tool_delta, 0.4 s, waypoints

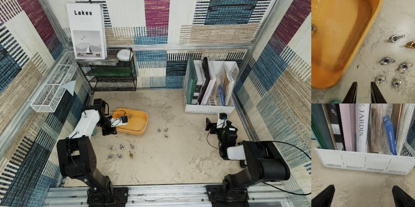R 358 781 490, 0 22 97, 100 -3 1, 89. L -253 782 416, 24 96 10, 28 3 -96, 23. Camera 891, -1 78 62, 100 1 0

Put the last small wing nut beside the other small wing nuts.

R500500500 L570372529515497479501
